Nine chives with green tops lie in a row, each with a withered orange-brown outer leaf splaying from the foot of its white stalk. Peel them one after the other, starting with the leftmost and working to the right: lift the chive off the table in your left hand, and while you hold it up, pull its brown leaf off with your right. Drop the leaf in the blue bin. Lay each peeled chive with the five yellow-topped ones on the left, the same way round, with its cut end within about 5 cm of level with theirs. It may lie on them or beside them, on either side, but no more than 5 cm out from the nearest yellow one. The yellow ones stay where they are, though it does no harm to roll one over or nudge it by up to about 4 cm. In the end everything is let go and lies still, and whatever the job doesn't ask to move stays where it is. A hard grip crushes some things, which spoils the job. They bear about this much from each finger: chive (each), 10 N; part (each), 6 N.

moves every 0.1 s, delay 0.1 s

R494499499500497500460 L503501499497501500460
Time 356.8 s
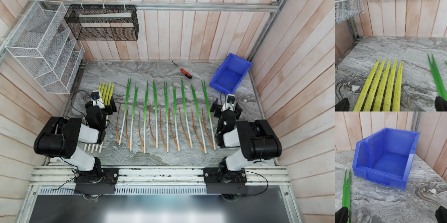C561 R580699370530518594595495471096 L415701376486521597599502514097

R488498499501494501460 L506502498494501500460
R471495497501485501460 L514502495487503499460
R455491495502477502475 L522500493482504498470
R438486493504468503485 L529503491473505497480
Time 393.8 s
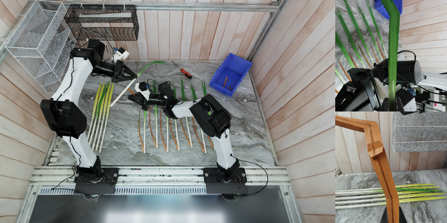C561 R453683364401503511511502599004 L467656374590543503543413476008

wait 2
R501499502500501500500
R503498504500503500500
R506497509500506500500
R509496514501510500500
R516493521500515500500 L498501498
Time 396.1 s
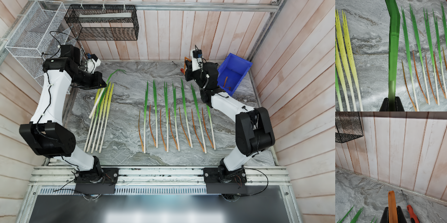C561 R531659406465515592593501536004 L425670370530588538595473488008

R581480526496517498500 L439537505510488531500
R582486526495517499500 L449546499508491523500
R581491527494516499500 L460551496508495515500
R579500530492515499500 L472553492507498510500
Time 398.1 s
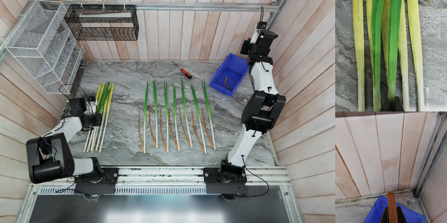C561 R606655432515535593599501483004 L407720354502588548600499497008

R505499501 L499503500
R502498501
R500498501
R499498501
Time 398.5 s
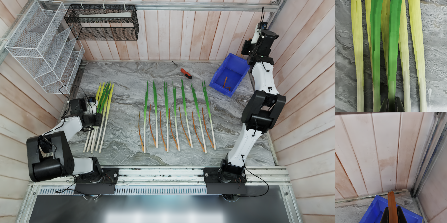C561 R608655432516535592598500483004 L406721354502587548600499497008

R499498501
R499498501
R499498501
R500498500
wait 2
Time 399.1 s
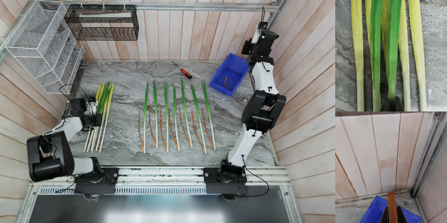C561 R608655432516534593598500483004 L406721354502587548600499497008

hold
hold
hold
R499509500497501501500 L500500500500500499513
R499518500494501502500 L500500500500500499513
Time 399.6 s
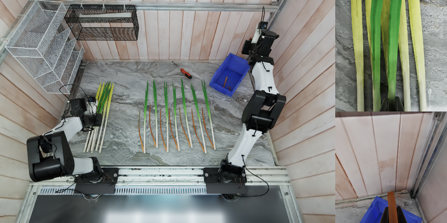C561 R608655432517534593598500482004 L406721354502587548600499497014

R500542500486503503500 L500500500500500500508
R501565499478504505500
R499582497472504506500 L500493500
R496590494468504507500 L500486500
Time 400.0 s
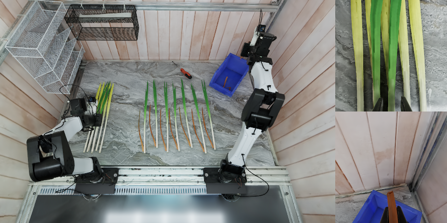C561 R609667433518546587598500479004 L406721354502588548600499497021

R491583487469504507500 L510470500
R488572482471504507500 L518452503
R483549473477503506500 L542452504503498500507
R480529468482503504500 L562463499501496499507
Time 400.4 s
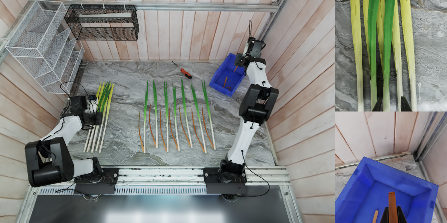C561 R607690431517568571597500477004 L412711355502587550600501494024

R482515469487502503500 L574485492498493498500
R484508470490501503500 L572494491497489499500
R489496477494501502528 L567496496499486500500
R494488483497502501528 L566496501501484500500
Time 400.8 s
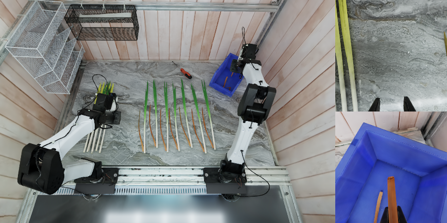C561 R603696426516575564597500476017 L441709350505589546599500488027

R494482485500500501515 L565500503503484500500
R493480484501498501500 L564504504504484500500
R489466478506492500500 L549513505504486499500
R486451476512487500500 L536519506505487499500
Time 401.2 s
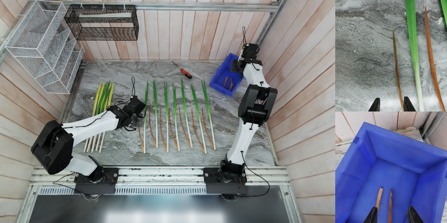C561 R603693423516574565597499476031 L465714348501590544600502493027

R476442470518480501500 L519516507505489499500
R467436467523475502500 L513510509505492499500
R454450462523471505500 L509500510506494498500
R443464461522468506500 L506494509505496498500
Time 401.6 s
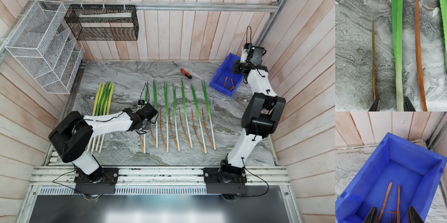C561 R595678412502562579600503495031 L468721348498589545600502500027

R434479460519466508500 L504492507505497499500
R431487459517465509500 L503493506504498500500
R428490458517465509500 L502494505503498500500
R424490456517465509500 L502494504503498500500
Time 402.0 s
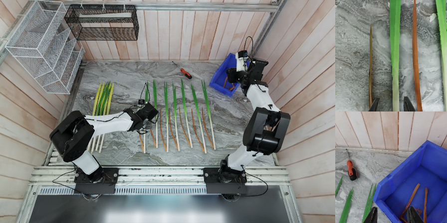C561 R578677400474548584597510524031 L469720349498589546600501502027

R423491454517465510500 L502495504
R424492453517465510500 L501496503
R426494452516465510500 L500498501
R427495451516466510500
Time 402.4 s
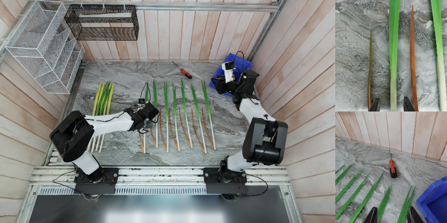C561 R556678388445533576583513554031 L470719351498587549600501503027

R428496449516466510500
R430497448515467510500
R433497448514468511500
R436498449514469511500
